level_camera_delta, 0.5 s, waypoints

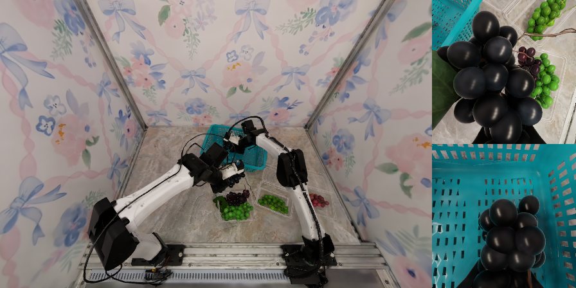R 105 779 595, -54 80 24, 31 -7 95, 33. L 42 617 290, 46 87 17, 33 1 -94, 25. Camera 797, 0 78 63, 100 0 0

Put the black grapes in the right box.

R499495506503501500492 L500500500500500500490
